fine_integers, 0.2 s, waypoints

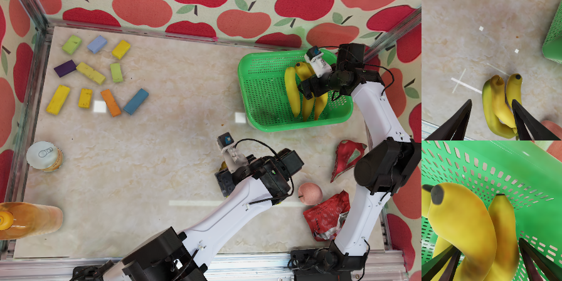R 577 -331 52, 43 3 -90, 46 -87 19, 88. L 259 -5 116, 31 9 -95, 44 -90 6, 65. Camera 149 194 849, 26 -19 -95, -5 -98 19
57663,-33095,5189,28849,7696,6587,8815,25948,-544,11604,-30051,-7102,-5037,6527

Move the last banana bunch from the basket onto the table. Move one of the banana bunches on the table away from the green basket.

57663,-33094,5185,28850,7696,6586,8920,26075,-1088,6510,-30025,-7041,-4967,6516
